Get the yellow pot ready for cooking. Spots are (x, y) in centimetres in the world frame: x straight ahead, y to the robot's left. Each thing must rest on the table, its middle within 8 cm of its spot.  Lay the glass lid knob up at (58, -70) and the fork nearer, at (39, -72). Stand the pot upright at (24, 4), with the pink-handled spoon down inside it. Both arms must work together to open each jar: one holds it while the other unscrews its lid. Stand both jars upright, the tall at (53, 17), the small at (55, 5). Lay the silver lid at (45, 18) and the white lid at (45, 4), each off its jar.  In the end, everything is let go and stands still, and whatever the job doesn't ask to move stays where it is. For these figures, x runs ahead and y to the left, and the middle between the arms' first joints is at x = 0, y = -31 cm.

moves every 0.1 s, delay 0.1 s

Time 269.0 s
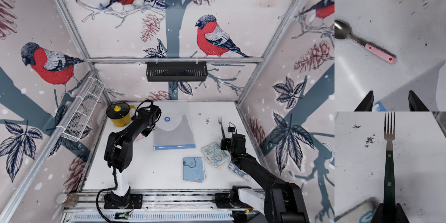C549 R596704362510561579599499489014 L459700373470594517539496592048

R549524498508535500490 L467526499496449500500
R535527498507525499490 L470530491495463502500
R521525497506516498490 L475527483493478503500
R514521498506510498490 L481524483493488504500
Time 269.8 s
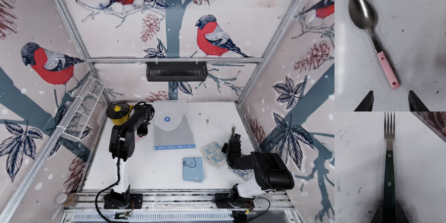C549 R609721362535560572590501456014 L450710375470595498485497599048

R507503493500505497490 L488510491494498505500
R507503492500505497490 L488510491494498505500
R508503492500505497490 L488508492495499504500
R508503492500505497490 L490504492496500504500
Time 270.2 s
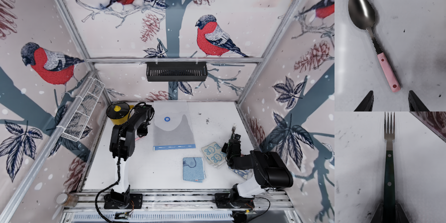C549 R610722361536559572589501455014 L449711374470595496484499599048

R507502494500504498490 L493501494497500504500
R504502496 L496499497498501503500
R503502497 L498499499
R501502498
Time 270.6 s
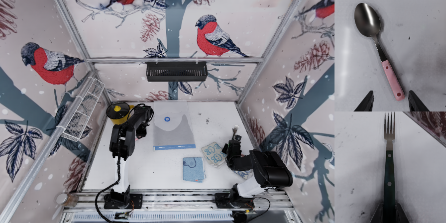C549 R611722360539558571588500452014 L447712372467594493483502599048

R500502498 L501499501
R499502499 L501499502
R499502499 L502499502
L502499502
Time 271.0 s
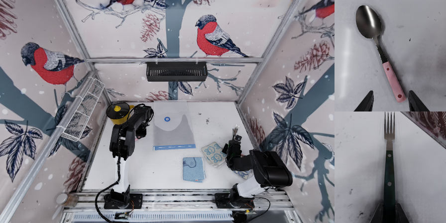C549 R612722360540558571587500451014 L446712372466594492483502599048

R500502499 L501499502
R500502499 L501499502
L501499502
L501499501
hold
R499502499
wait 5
R499501499499499500529 L500508503502498499500
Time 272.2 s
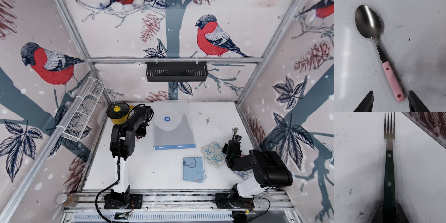C549 R612722360540558571587500451014 L446712372466594493484502599048

R500501499499499500529 L500517505503497499500
R499504497497499500522 L498527503502496499500
R498506495496499500500 L496536499500495500500
R497504490494499500500 L495533497499495500500
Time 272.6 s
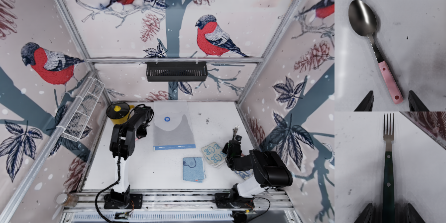C549 R612722360540558571587500451042 L446716373466594494484500599048

R497503483491500500500 L494527497499495500500
R494486479493500500500 L495515499500496499500
R491470479496500500500 L496509500501496499500
R491459484501500500500 L497507498500497499500
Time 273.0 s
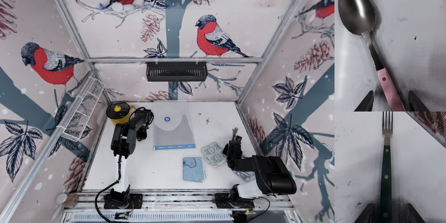C549 R611720356539562568588497452042 L446722373466594493482501598048

R493457489503501500500 L498507497499497499500
R495468493 L498507496499497500500
R497474498502502500500 L498507496499497500500
R499482501503502499500 L498506496
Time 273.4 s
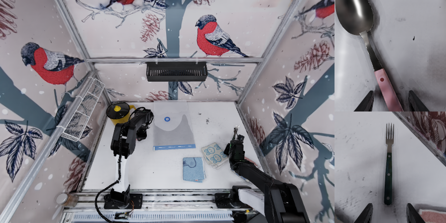C549 R608709352538561570588498453042 L445722373466594493481500598048

R501485503504502499500 L498505497
R501484506505502499500 L499502499
R501482508506502500500 L500502499
R501481509507501500500 L500502499
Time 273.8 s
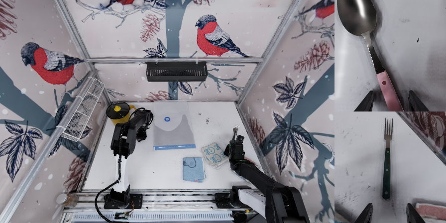C549 R608710351539563567588496453042 L445723372466594492480501598048

R501480510508501499500 L500502499
R500481509507501499500 L500502499
R500486507506501499500 L500502499
R500491505504501500500 L500502499
